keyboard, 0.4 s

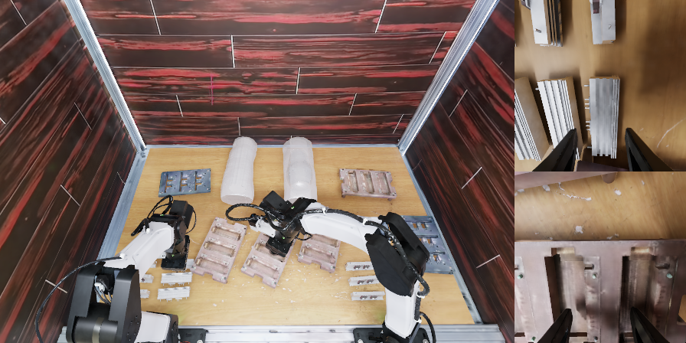R 59 841 376, -19 98 8, 45 2 89, 52. L -254 843 324, -17 99 2, 0 -2 100, 41. Camera 890, 0 78 63, 100 1 0

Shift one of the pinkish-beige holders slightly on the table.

R> f5 x1 L> x1
